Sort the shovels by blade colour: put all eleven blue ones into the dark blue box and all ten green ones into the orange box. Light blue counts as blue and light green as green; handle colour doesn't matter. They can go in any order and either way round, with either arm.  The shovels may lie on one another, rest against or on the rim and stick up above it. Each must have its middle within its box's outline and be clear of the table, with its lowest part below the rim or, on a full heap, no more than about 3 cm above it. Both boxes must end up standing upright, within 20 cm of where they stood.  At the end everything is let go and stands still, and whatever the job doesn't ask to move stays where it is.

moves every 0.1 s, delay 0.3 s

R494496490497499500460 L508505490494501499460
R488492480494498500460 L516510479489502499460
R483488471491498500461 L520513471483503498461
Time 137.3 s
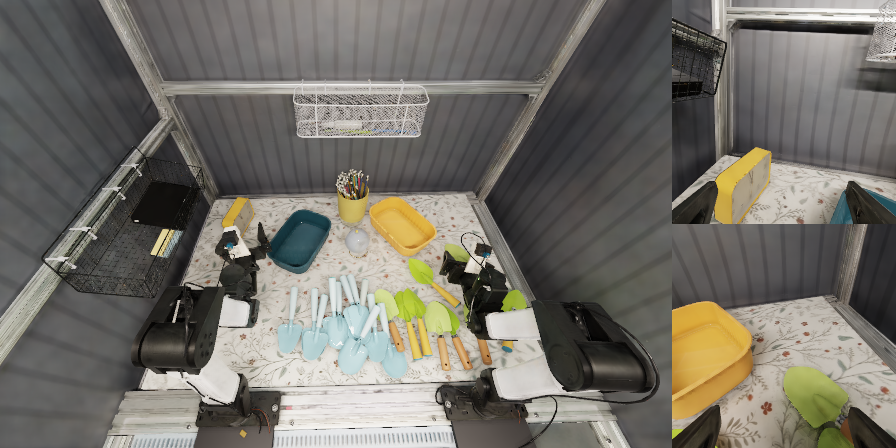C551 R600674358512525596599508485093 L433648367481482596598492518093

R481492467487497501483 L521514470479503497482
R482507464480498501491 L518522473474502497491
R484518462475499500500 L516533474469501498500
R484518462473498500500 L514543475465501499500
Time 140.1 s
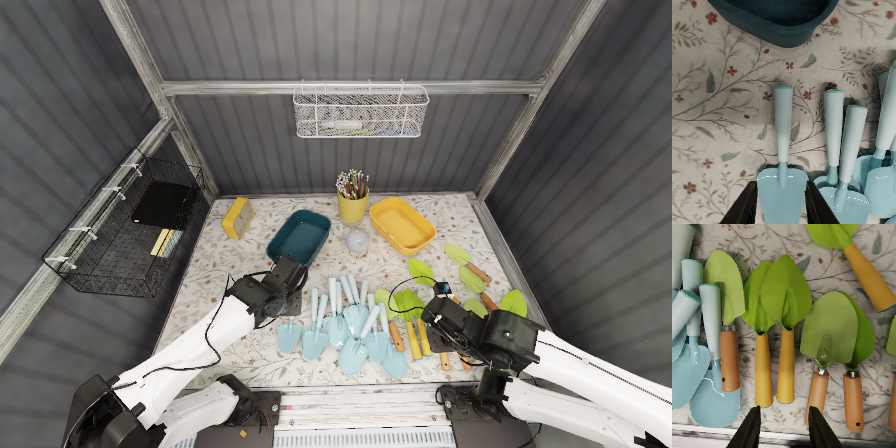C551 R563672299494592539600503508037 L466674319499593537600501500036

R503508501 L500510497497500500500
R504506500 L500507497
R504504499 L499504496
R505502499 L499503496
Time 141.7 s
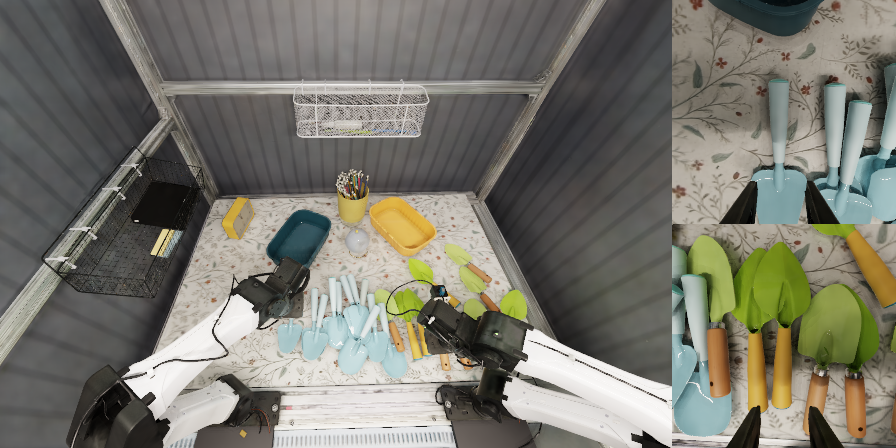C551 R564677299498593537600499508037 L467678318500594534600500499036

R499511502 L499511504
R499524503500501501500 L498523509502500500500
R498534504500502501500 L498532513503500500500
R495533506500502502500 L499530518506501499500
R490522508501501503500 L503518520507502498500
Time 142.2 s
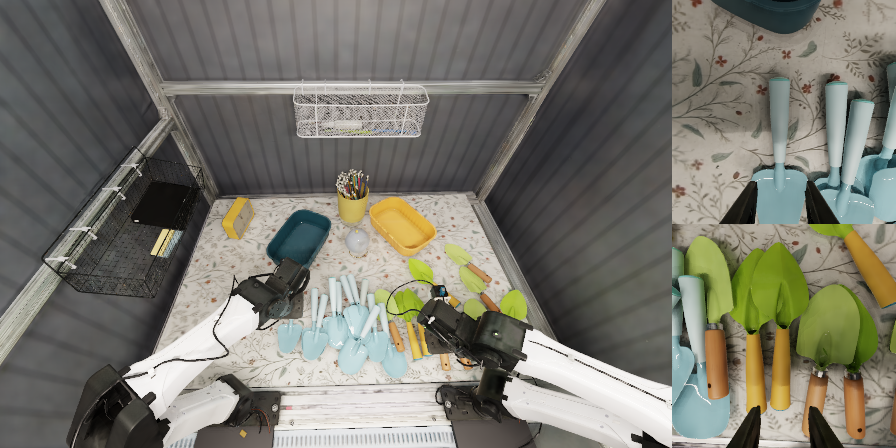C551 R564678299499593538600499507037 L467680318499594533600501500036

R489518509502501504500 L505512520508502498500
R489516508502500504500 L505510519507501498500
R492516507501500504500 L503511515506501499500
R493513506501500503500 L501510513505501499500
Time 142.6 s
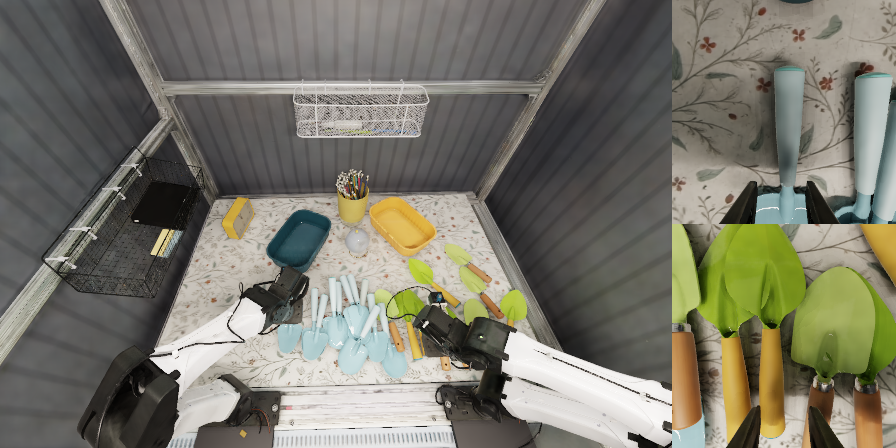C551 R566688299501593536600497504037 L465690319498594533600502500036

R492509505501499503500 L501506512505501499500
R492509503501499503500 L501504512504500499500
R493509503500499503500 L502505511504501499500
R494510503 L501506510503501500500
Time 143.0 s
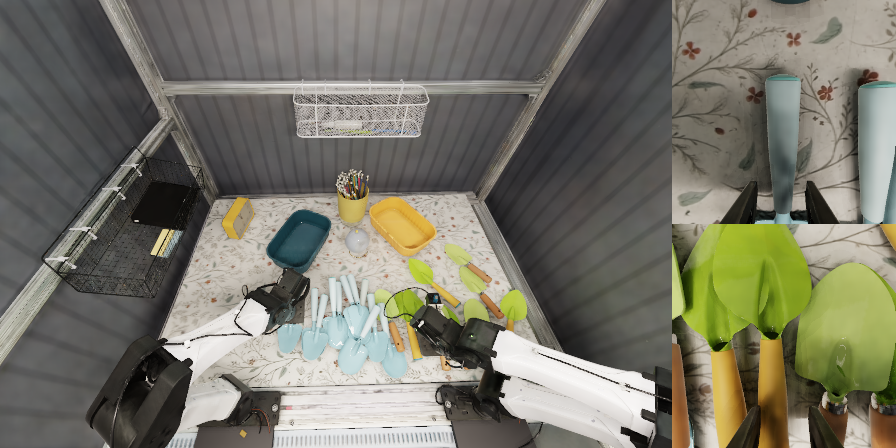C551 R565693301501593537600497503037 L466695321499594535600501499036

R495510503 L500507509
R494509502 L500505509
R494506501 L500503508
R494504500 L500500507
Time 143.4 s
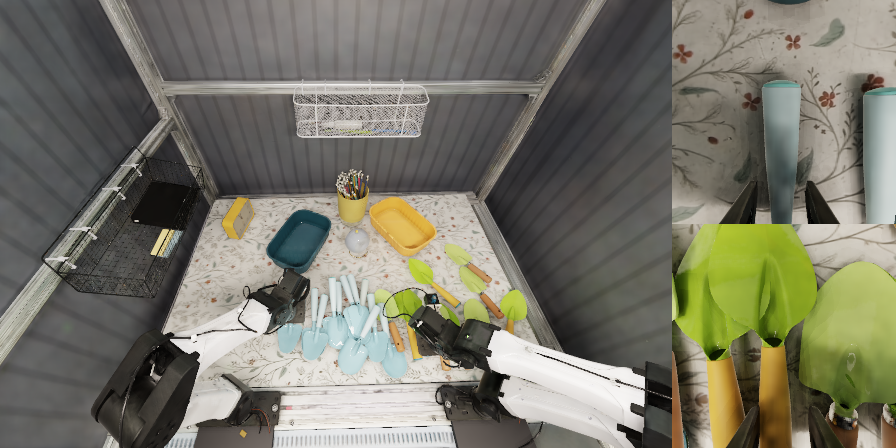C551 R565695302501593537600498502037 L466697322499593536600501499036

R494503500 L500499506
R495503499 L500499506
R496503498 L500499505
R496503498 L500499505
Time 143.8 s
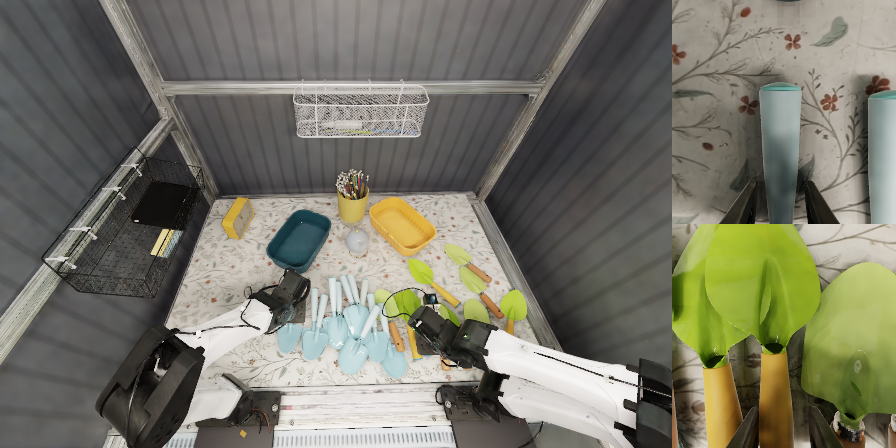C551 R565697303501593538600498503037 L466698322500593537600501499036

R497503498 L499499503
R497502499 L499500502
R498501499
hold
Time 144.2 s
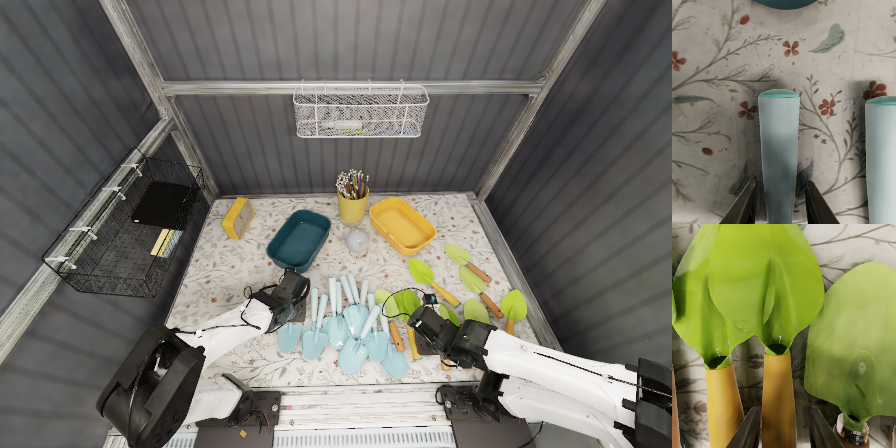C551 R564697303500593538600499503037 L466698323500593538600501499036

hold
hold
hold
R500500500501500500464 L500500500500499500463
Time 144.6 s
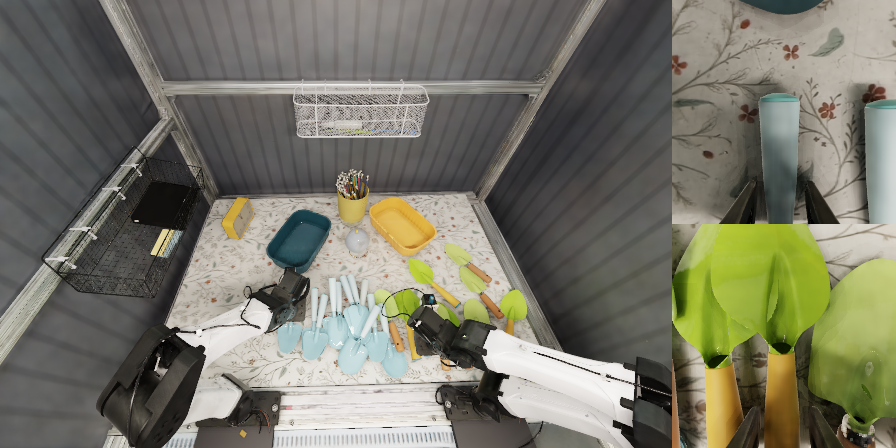C551 R564697302499593537600500504037 L466698324500592538600500498036

R500500500501500500464 L500500500500499500463
R500499500501500499479 L500500500500499500481
R501499500500500499479 L500500500500500500481
R501499501500500499479 L500500500500500500481
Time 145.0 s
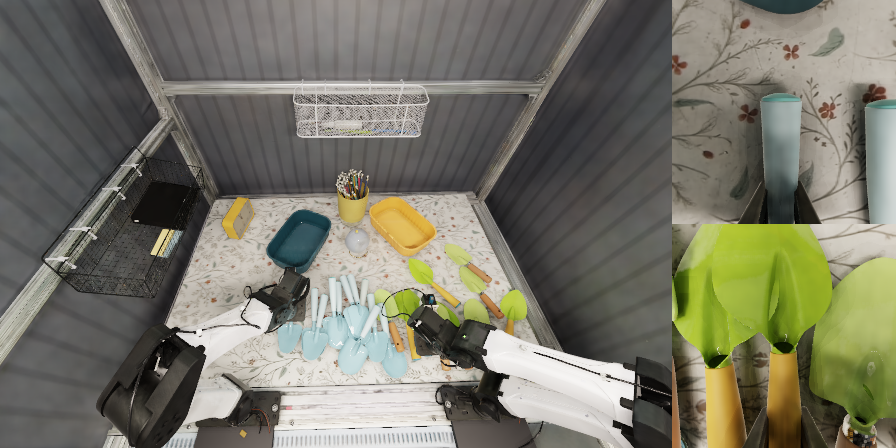C551 R564698302498593537600500504023 L466698324500592538600501498020

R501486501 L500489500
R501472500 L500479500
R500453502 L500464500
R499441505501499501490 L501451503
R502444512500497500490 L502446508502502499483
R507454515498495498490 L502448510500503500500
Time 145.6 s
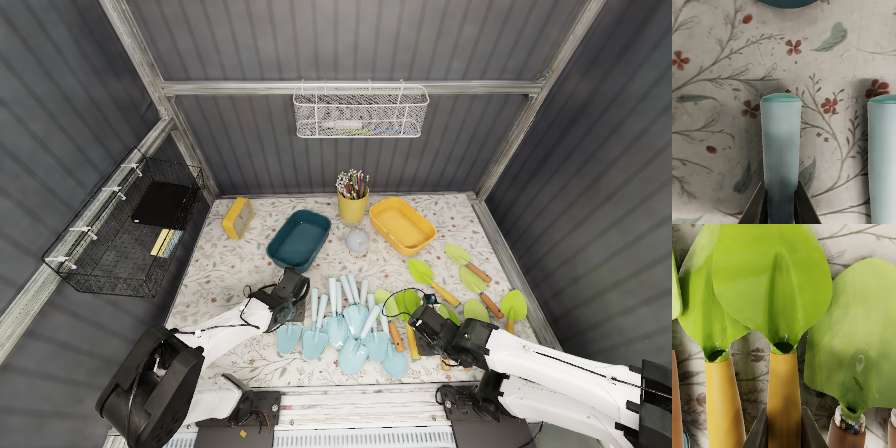C551 R564694302499593536600499504023 L466697323499593537600502498019

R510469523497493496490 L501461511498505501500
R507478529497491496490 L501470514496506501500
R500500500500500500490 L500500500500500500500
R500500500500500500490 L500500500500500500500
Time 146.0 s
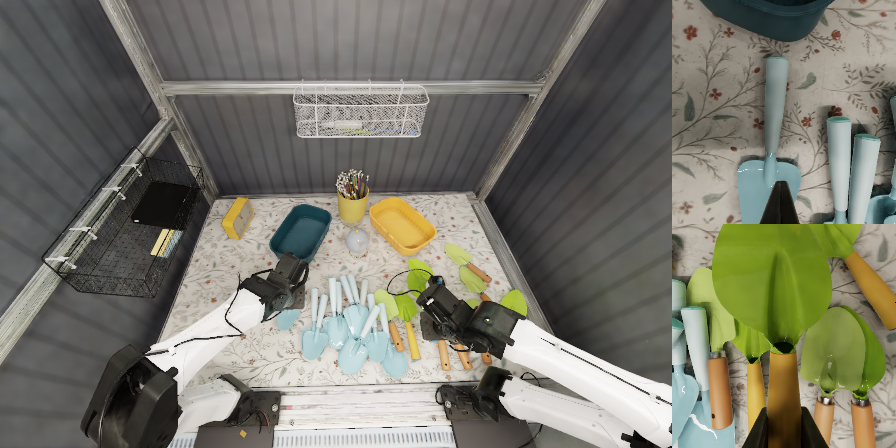C551 R564677308497592539600502504023 L467681328501591541600500498000

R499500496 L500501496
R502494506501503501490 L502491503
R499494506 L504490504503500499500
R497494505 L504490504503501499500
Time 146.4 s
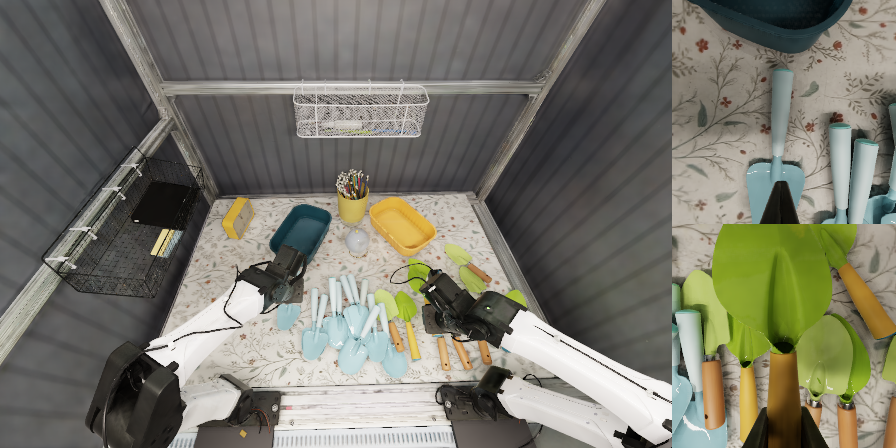C551 R565676309498593536600499506023 L466679329499592539600502498000

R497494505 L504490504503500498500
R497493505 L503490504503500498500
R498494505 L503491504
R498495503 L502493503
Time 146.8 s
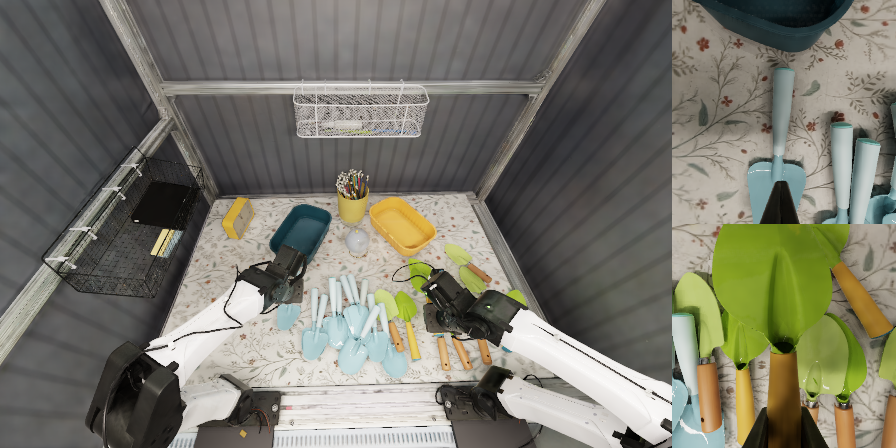C551 R566677310499593535600499505023 L466679329499592539600502498000

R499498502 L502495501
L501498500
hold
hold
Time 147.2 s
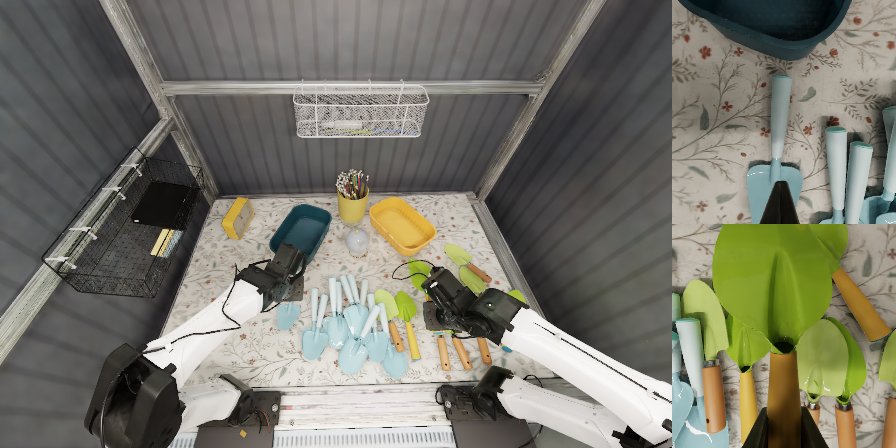C551 R566675311498593537600500504023 L467677331500591541600501498000

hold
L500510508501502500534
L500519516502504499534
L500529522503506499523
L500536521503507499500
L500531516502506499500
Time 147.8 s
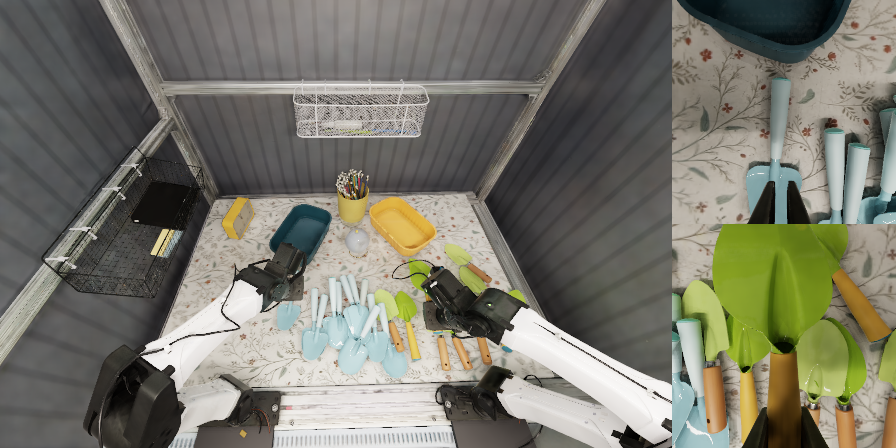C551 R566675311498593537600500504023 L467677331501591542600500498011

L503525513503506499500
L503522512503505499500
L502524508501504499500
L500524505
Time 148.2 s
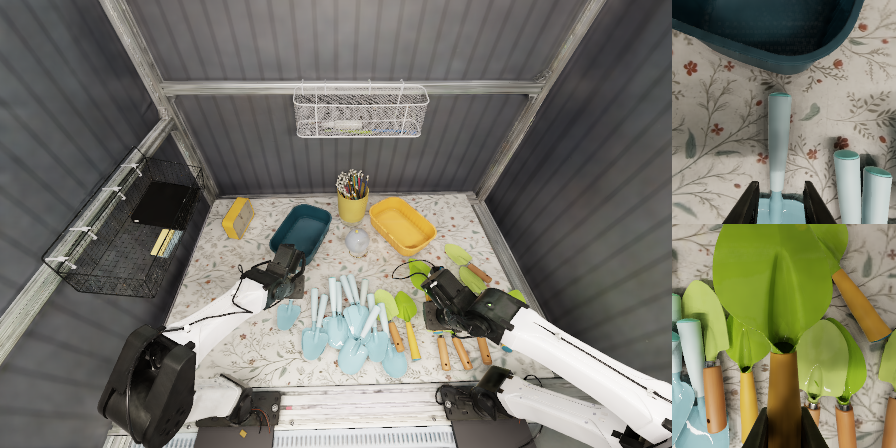C551 R566675311498593537600500504023 L467684337503589545600500494034

L499519503
L499518501
L498519500
L498521498
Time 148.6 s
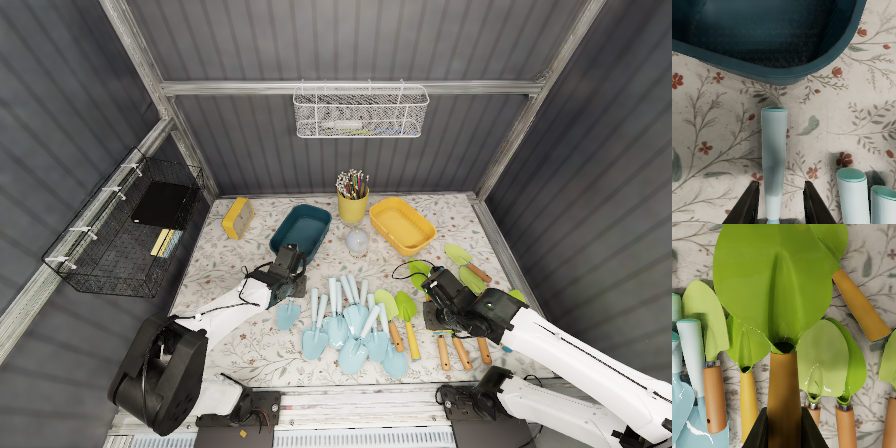C551 R566675311498593537600500504023 L468688340504588547600500491034

L498522498
L498520498
L498517498
L498514497
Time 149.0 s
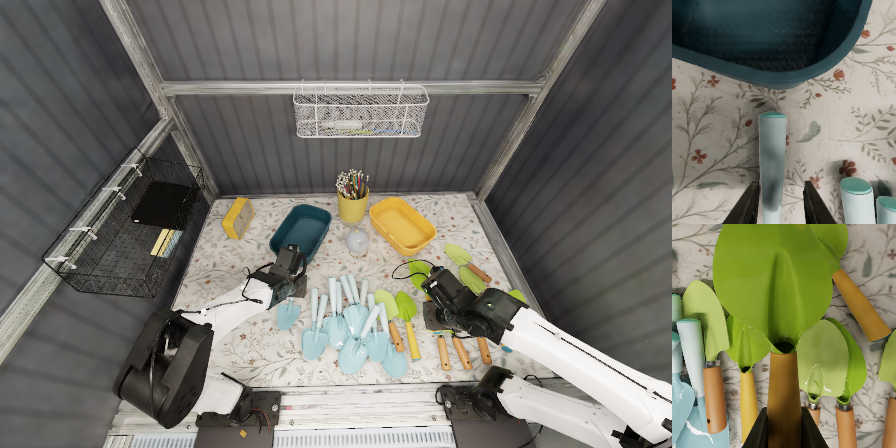C551 R566675311498593537600500504023 L468691341505588548600499491034

L497512496
L497512495
L497513495
L497513495
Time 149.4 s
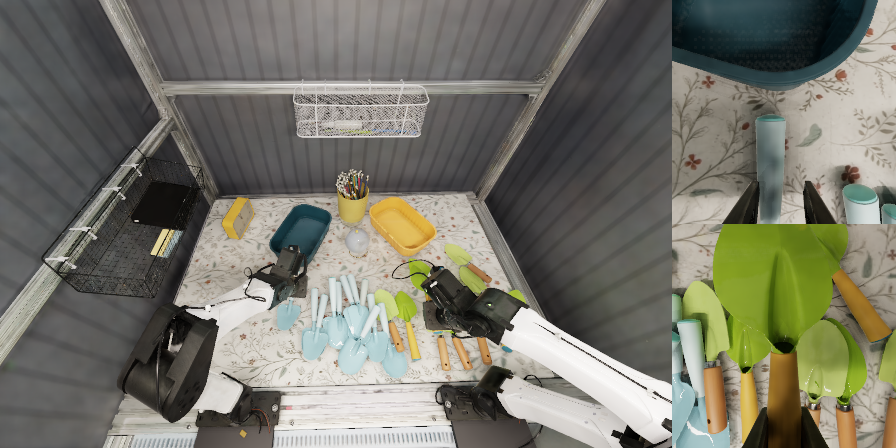C551 R565675311498593537600500504023 L468692342505588548600499491034

L497511495
L499506497
L500502499
hold
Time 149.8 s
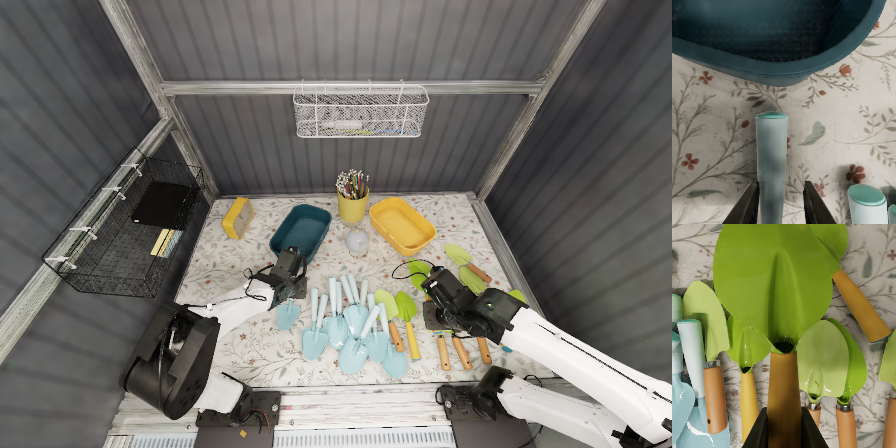C551 R565675311498593537600500504023 L467694341505588547600499491034

hold
hold
hold
L498503498
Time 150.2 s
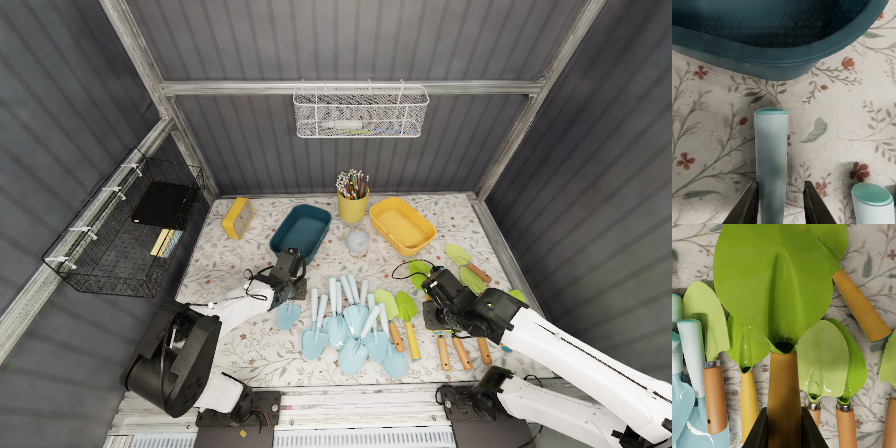C551 R565675311498593537600500504023 L467695341506589546599499490034

L497505497499499501500
L496507496
L496507496498499501500
L496506497
L498503499
hold
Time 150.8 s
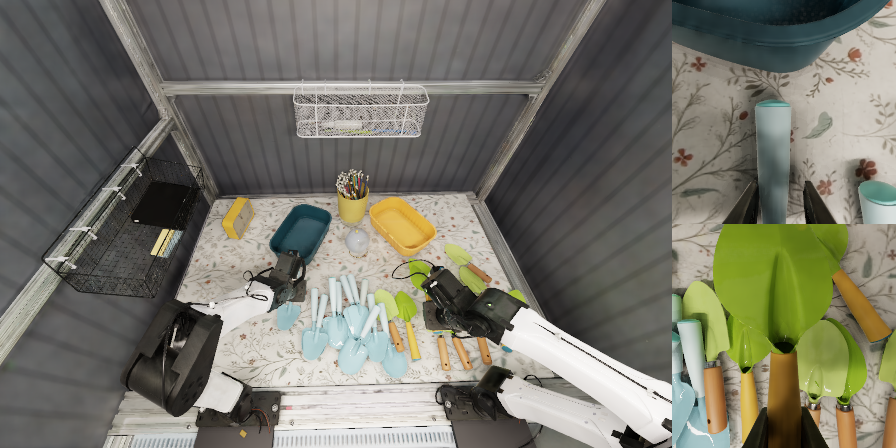C551 R565675311498593537600500504023 L467697339505589545599499490034

hold
hold
L500500500500500501466
L500500500500500501466
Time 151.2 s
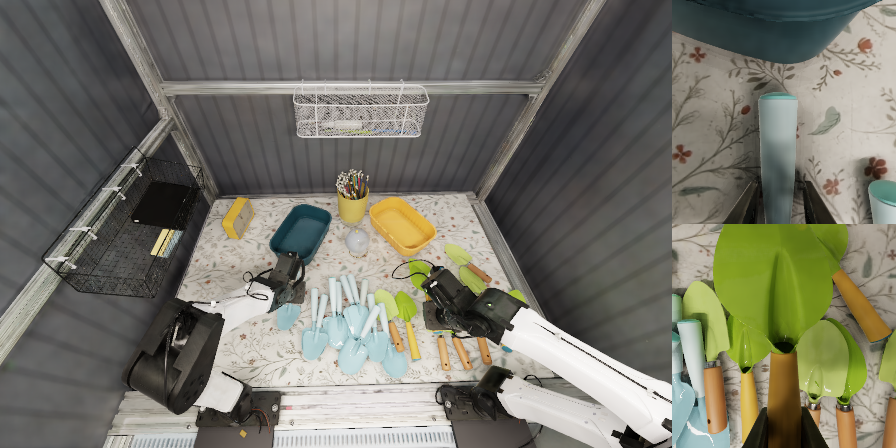C551 R565675311498593537600500504023 L466698339505590544600500490034

L500500500500500501481
L499500500500500501481
L499500500500500501481
R502495511 L499487496
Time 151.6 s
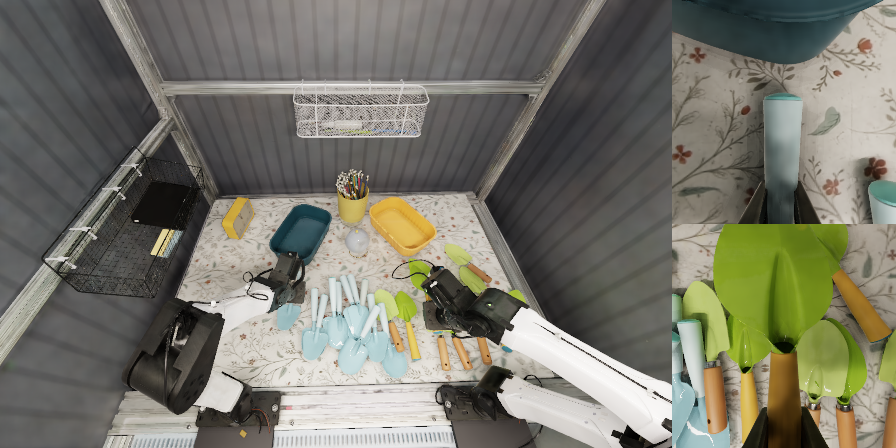C551 R565675311498593537600500504023 L466698339505590544600500490020

R503491523 L498474491
R503491532 L497460491
R500495534500496500490 L499447497
R498499527499493501490 L500448501
R497500528499491501490 L501452504500501500490
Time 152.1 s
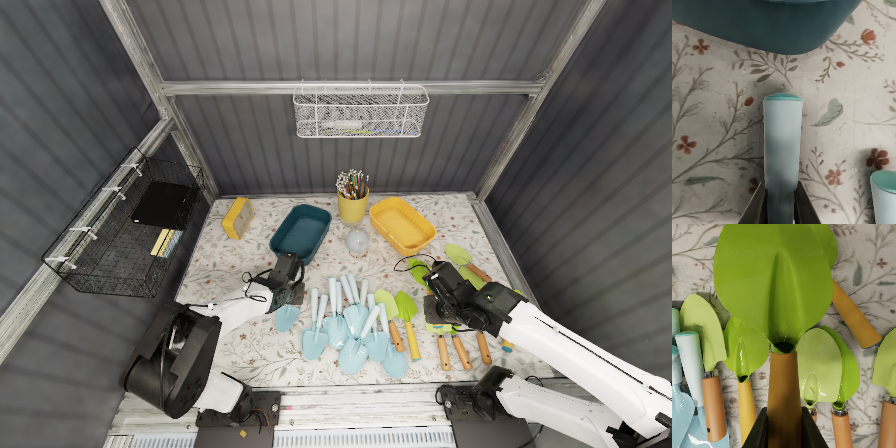C551 R567673316500593537600500500023 L465696337504591542600500491020

R497499531499490502490 L500457505498503501490
R496499528500490502490 L501463505498503501490
R496500532500489502490 L505469515499504500490
R496500535499487502490 L506477522497505500490
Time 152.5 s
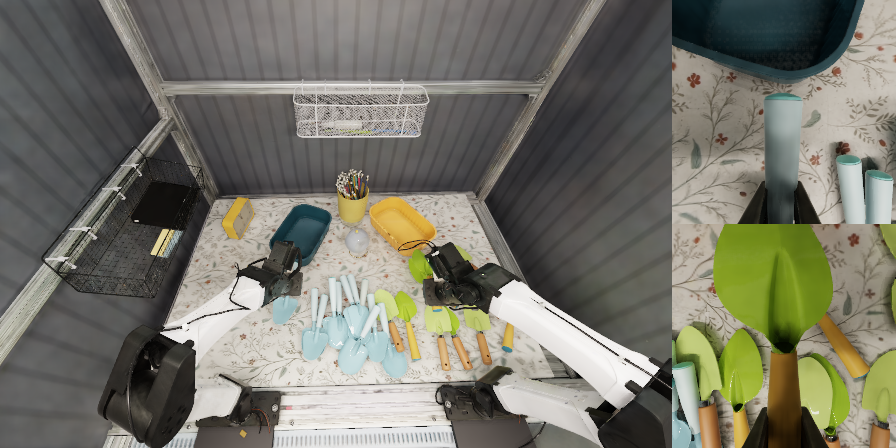C551 R569672326501593537600498501023 L466682339504589545600500490020

R497500542499486502490 L508485532497505500490
R497499544500484502490 L509489538498506499490
R496500543500483502490 L510494539498507499490
R496500543499482502490 L511495540499508498490
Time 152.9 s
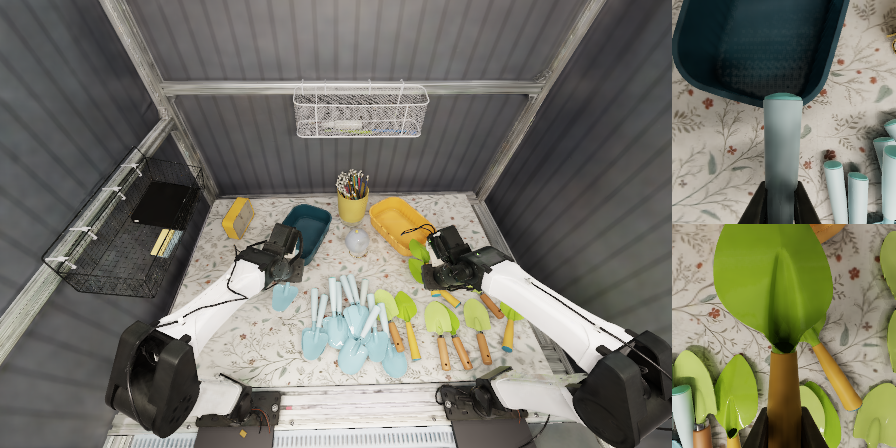C551 R570672337499593536600498507023 L467673345505590544599501487020

R496500543499482502490 L512495541500508498490
R496501542499481503490 L512495541500508498490
R496501539498481502490 L512495542500508498490
R496502538497481502490 L512495542500508498490
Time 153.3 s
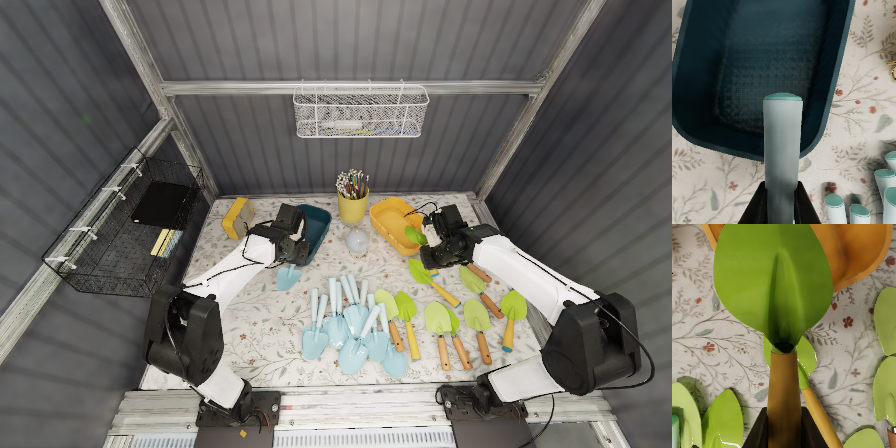C551 R571672353496593535599497517023 L470673359506591541598502482020

R496504536497482502490 L512496541499508498490
R497505535496482502490 L511496540499508498490
R498506533495483502490 L511497540498507498490
R498506533495483502490 L510498538498507498490
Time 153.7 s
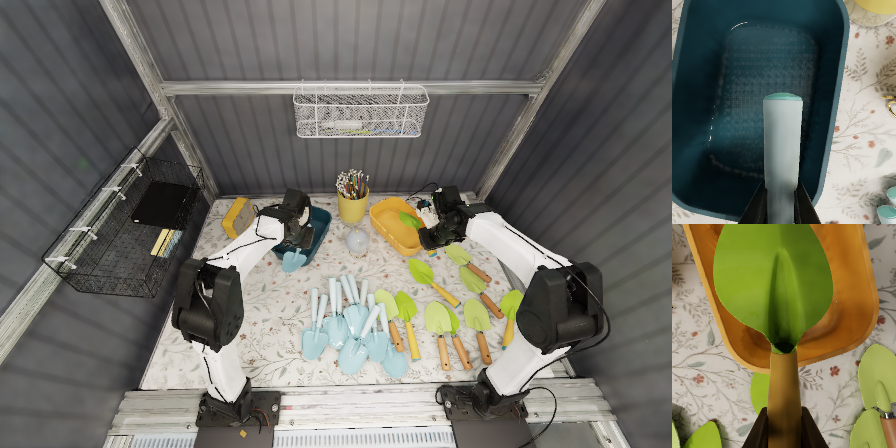C551 R572671369492593536595497530023 L473674373508591541597502476020

R497512531494484502490 L510504536498507498490
R497517528494484502490 L509510532497507498490
R496530520493485503490 L507522523497506498490
R496538511493486503490 L505528516497505498490
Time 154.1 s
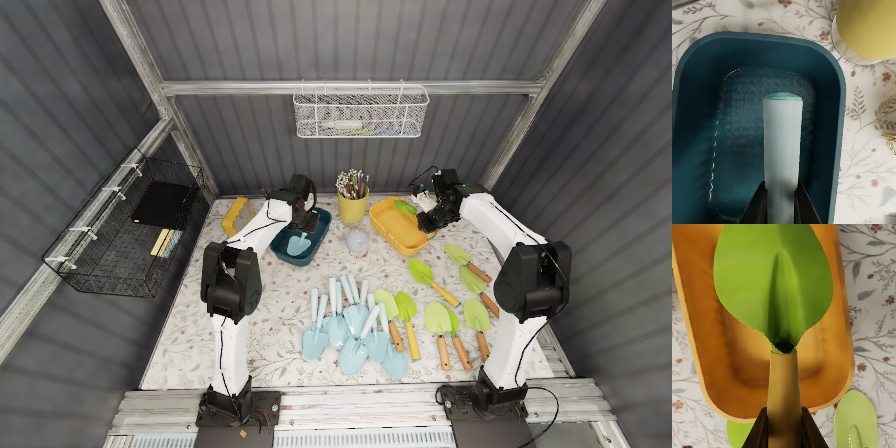C551 R574671384489593535591495541023 L477675388511591541596501471020

R496533501493489503490 L503522507497504498490
R494530496495491503490 L503517506500503498490
R493525496498493504490 L503512507502503497490
R493525496499494504490 L503511506504502497490
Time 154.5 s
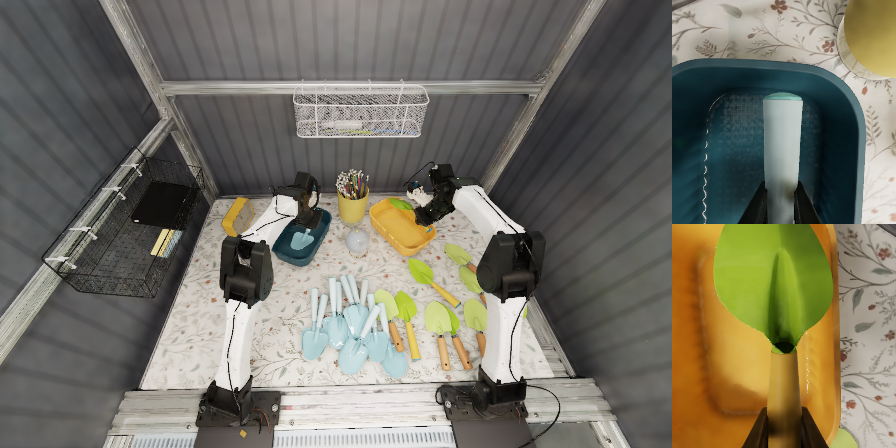C551 R575678393487594531587496550023 L479684395512592536594501466020

R493526495498495504490 L502513504502502497490
R493517497499496505490 L501508504502501497490
R493516498499496505490 L502502506503501497490
R494518496498496505490 L502503505503501497490
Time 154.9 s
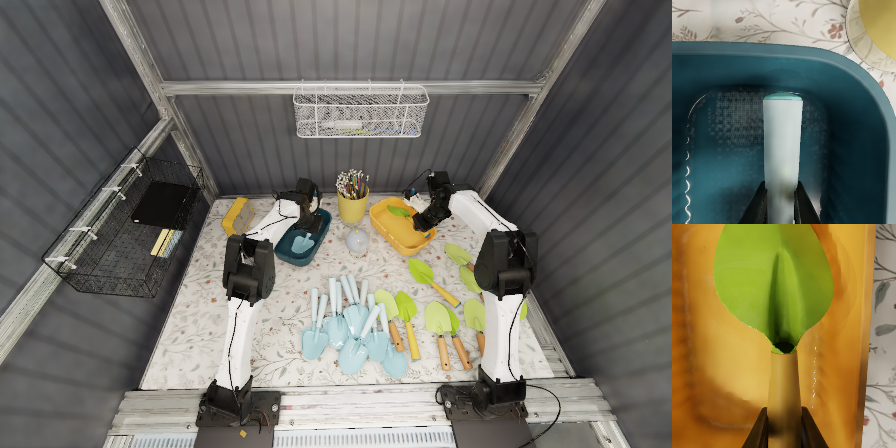C551 R575686393486595529585496553023 L479691396513593535593501464020

R494520494497496504490 L501506503501501497490
R495521492497496504490 L501506502501501497490
R494522492496497504490 L501505503501501497490
R495522492496497504490 L501508502
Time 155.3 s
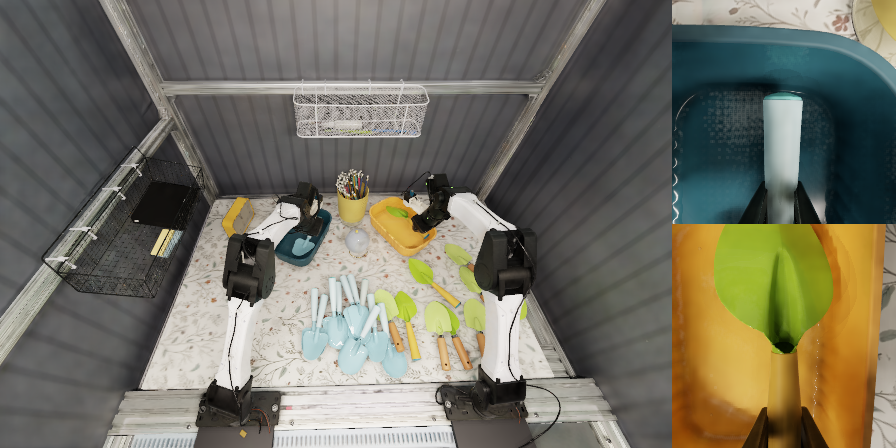C551 R575687394485594530584496554023 L479693396513592536593501464020

R495518494497497504490 L501506502
R494517493497497504490 L501504502
R495516492496497504490 L501504502
R495514492496497504490 L501503501
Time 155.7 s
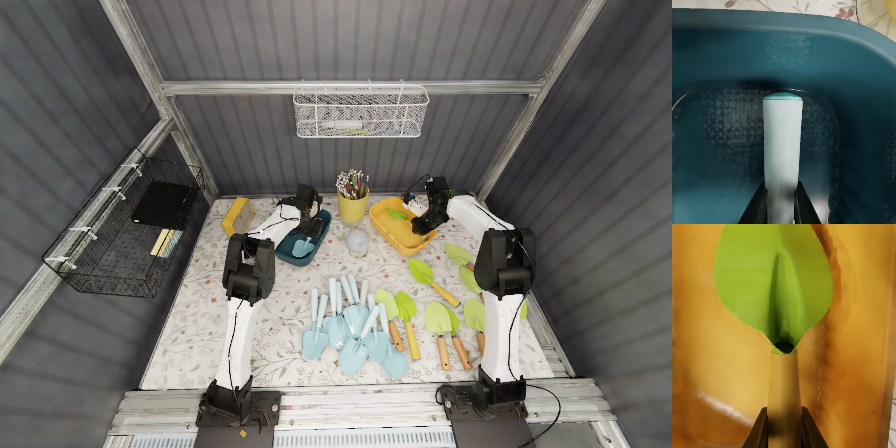C551 R575690394485594530584496554023 L479695396514592536593500464020

R495513493496497504490 L501503501
R495513493496497504490 L501503501
R495512493496497503490 L501503500
R496509494497498502490 L500502500
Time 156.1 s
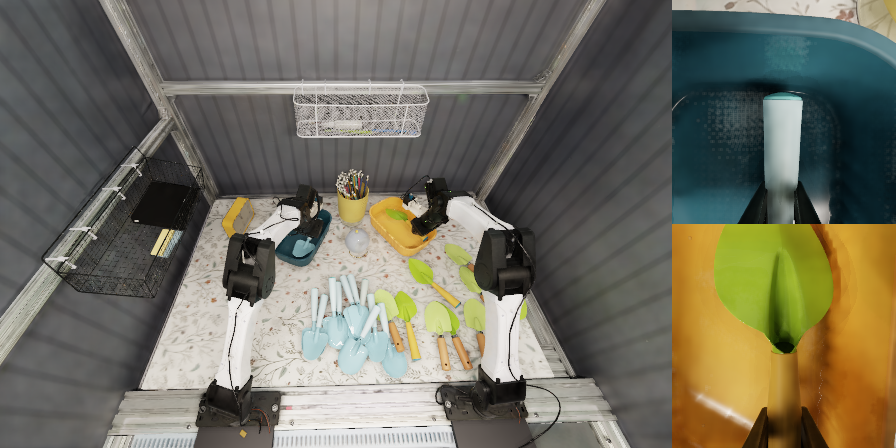C551 R575691394485594531584496554023 L479695396514592537593500464020

R497504496
R498500498
hold
hold
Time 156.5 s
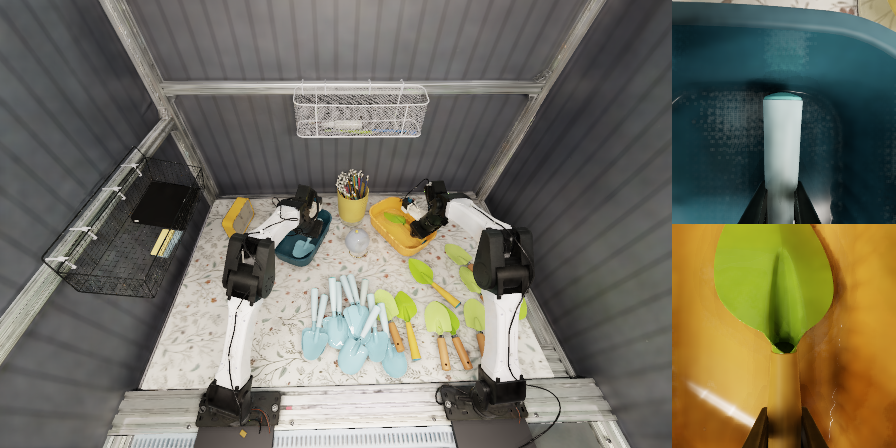C551 R574694392482595527583500556023 L479696396516592536593499464020

hold
R500499500500500500514 L500500500500500500514
R500499500500500500513 L500500500500500500513
R500498500500500500511 L500500500500500500511
R500499500
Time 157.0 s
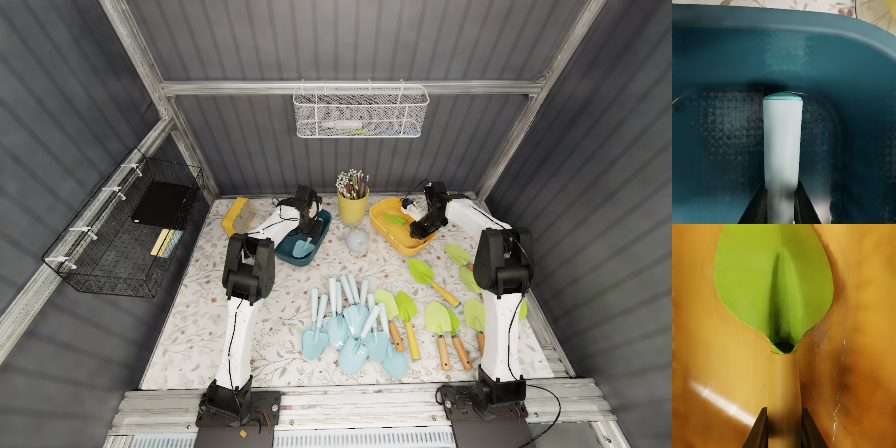C551 R573694392481595527583500556023 L479696397516592536593498463020

hold
hold
R501482500 L500484500
R501465500 L500469500
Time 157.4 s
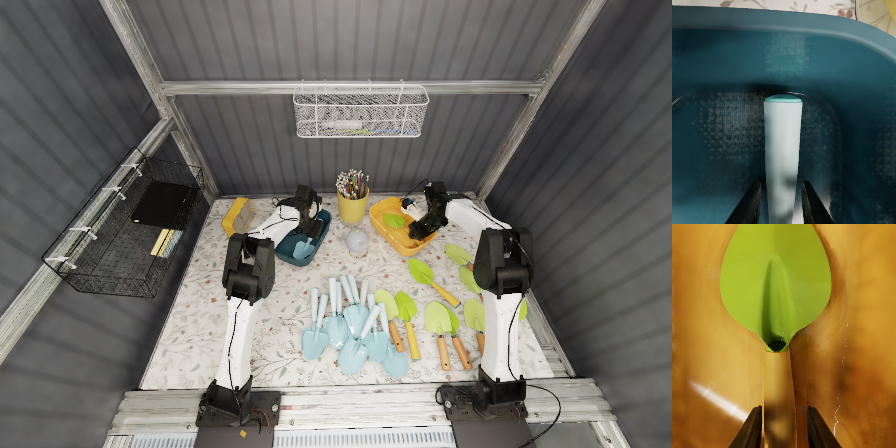C551 R573694392481595527583501556035 L479696397516592536593498463031

R500448496500501500500 L500452498501499500500
R499440491500503500500 L501440497
R497449474498504499500 L501444484500498501500
R496454463498506499500 L502444474501497501500
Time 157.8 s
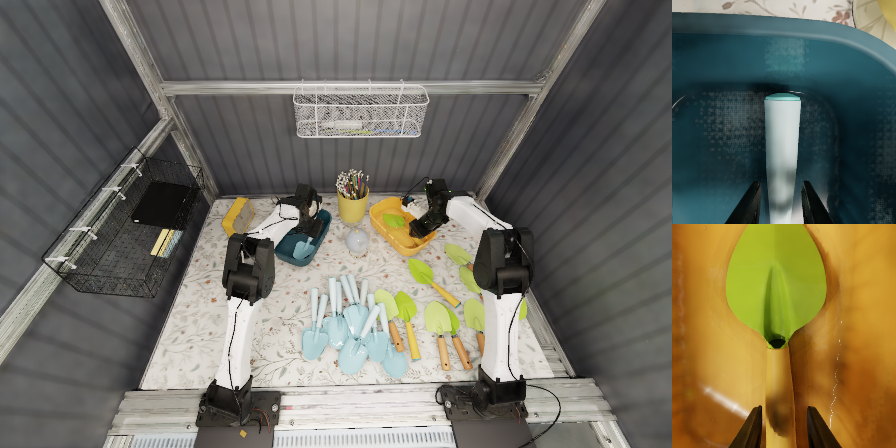C551 R573690393481594527583501556035 L479693397516592536593498463031

R494465455499507499500 L503452464501496501500
R492476452499507498500 L503460459502496500500
R491486454499508498500 L506472456502496500500
R493490459500509498500 L507479459503495500500
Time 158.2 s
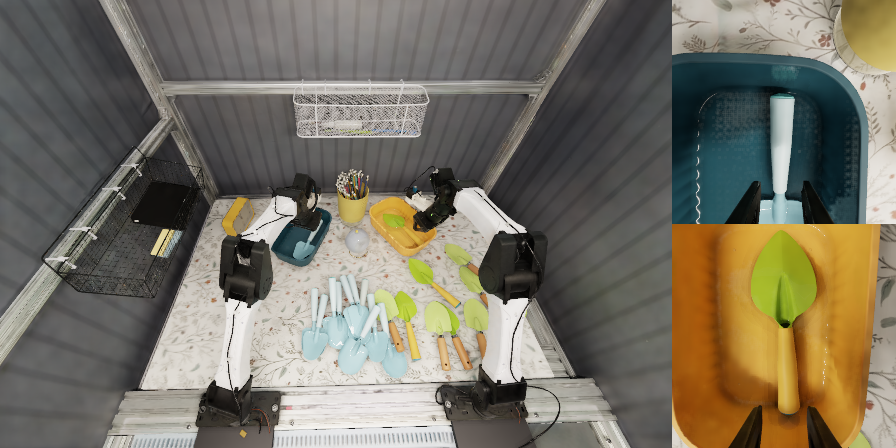C551 R573678387481595526584501554035 L479682394516592535593498464031

R494491462502511498500 L507482463505494500500
R494490463503511498500 L507480467507494500500
R494489463503511498500 L506479468507494500500
R493488464503512498500 L506478468508493500500
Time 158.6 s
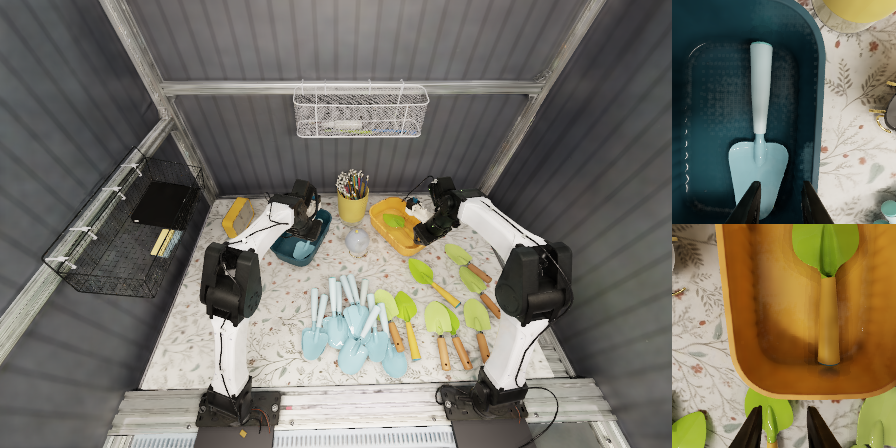C551 R569675370484596522586503551035 L480678378515594532594497466031

R494490463503512498500 L505480468507493500500
R495492462502512497500 L505482466507493500500
R495493461502512497500 L504483467506493500500
R496493461501513498500 L504484466506492500500
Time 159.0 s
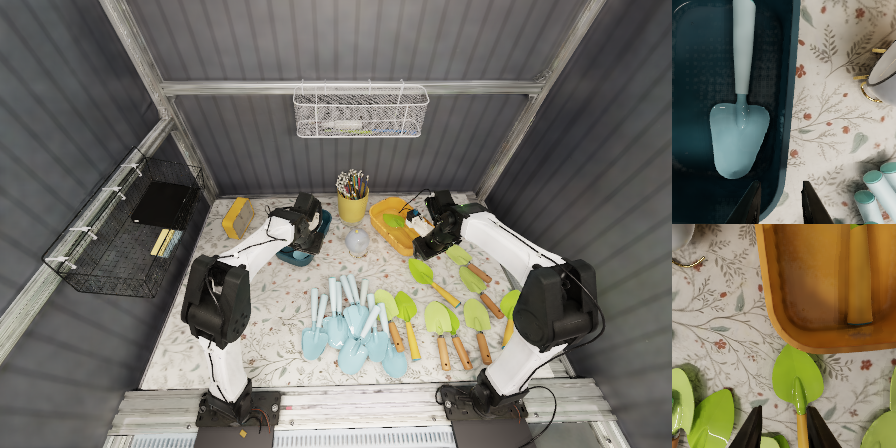C551 R566674357486597522590503544035 L482677365513593533595498469031

R496495460501513498500 L503485466506492500500
R497495459501513498500 L503486465506492500500
R498497457500513497500 L502487464506492500500
R498498457499513497500 L501488464506492500500
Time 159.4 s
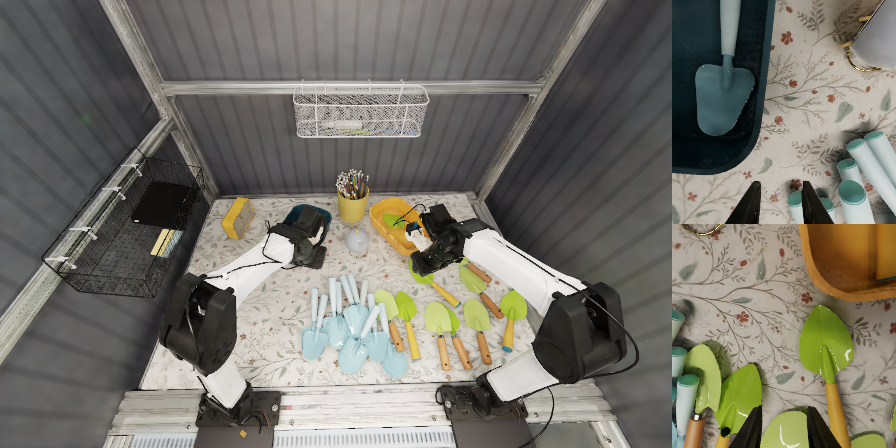C551 R563674343489597522593502538035 L483676353511593535596499473031

R499499457499513497500 L501489464505492500500
R500500456499513497500 L500490465505492500500
R501500455499513497500 L499491465505492501500
R502500455499513497500 L498493462504492501500
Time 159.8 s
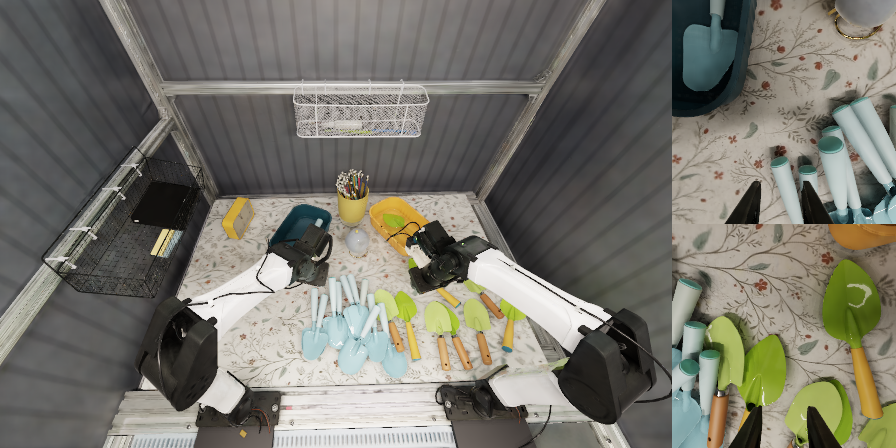C551 R559673330491597521595502531035 L485676339510593537597499476031

R502501456500513497500 L497493461503492501500
R503502457500513497500 L496494461503492501500
R506502471500511497500 L493494474503493502500
R507503476501511497500 L492498478503493502500
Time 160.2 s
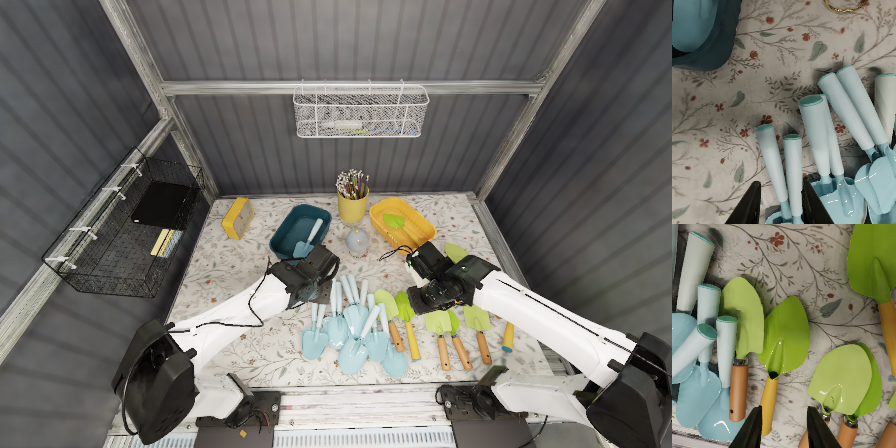C551 R556673316492598520597503525035 L487675327509592539598499478031

R506505479501510496500 L493500480503493502500
R505506478502508496500 L493502479503494502500
R505504484502507497500 L494498484503495502500
R508507492503507497500 L493500493504495501500
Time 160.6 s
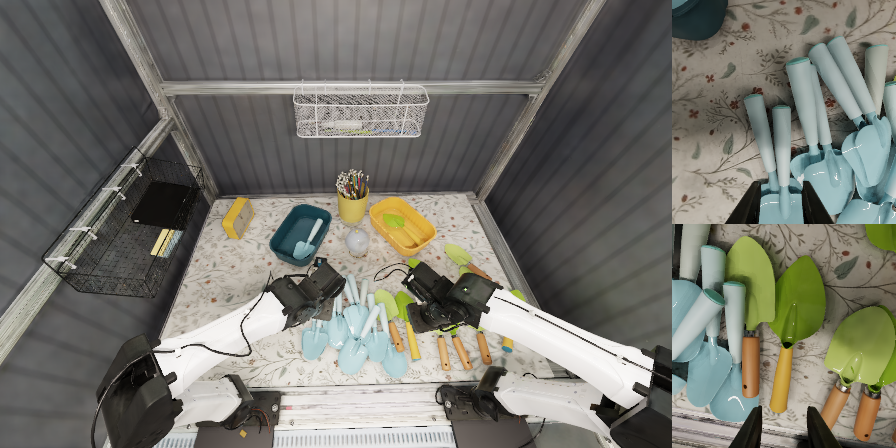C551 R554674305493598518598503520035 L488676318508592539598499481031

R509509498503506498500 L493502499504495501500
R508511500503505498500 L494504500504497501500
R505509502504504498500 L497502502504497501500
R503507503505503499500 L498502503504498500500
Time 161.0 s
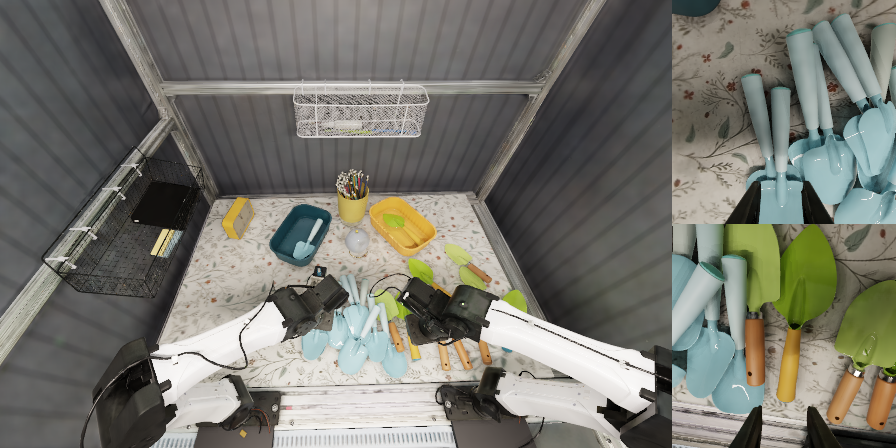C551 R553677299495598517599502517035 L488678313507592539599500484031

R502507503505503499500 L498502503504498501500
R503508503504502499500 L498505502504498501500
R503506503504502499500 L498503502503498502500
R503504504504502499500 L498501502503498501500
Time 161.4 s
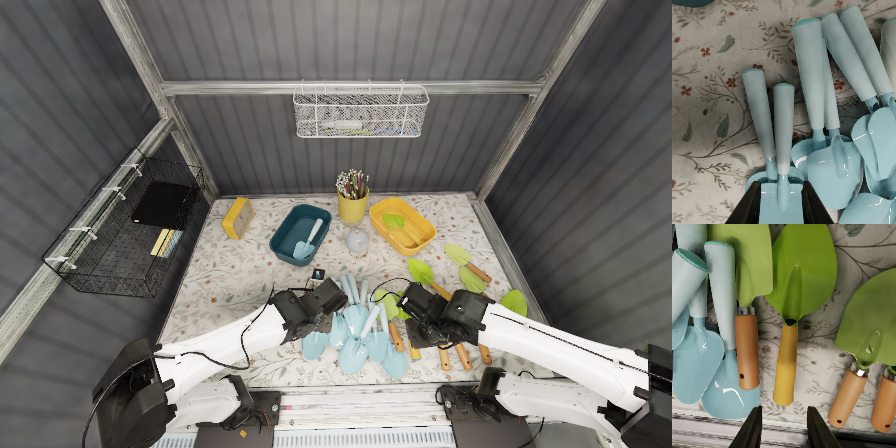C551 R554680298496599516599501515035 L487680313507592539599499485031

R504502504504502498500 L498498502503499501500
R504501503503502498500 L497497502504499501500
R505500503503502498500 L497497501503499502500
R505501503503502498500 L496496501503499502500
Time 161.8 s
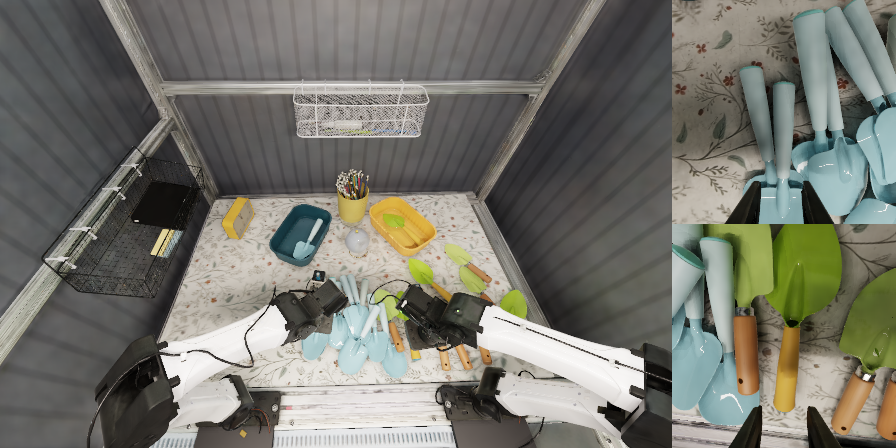C551 R554682298496598517599502515035 L488682313506592539599499485031

R505501503503502498500 L497496501503499501500
R505500502503502498500 L497496501
R503499502502501498500 L498497500
R502499501 L498498499
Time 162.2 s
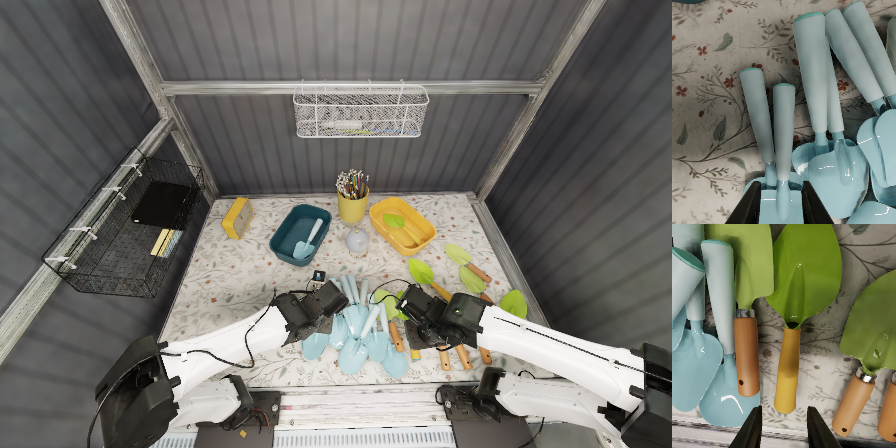C551 R554682298496598518599502514035 L488682313506591540599500485031

hold
hold
hold
hold
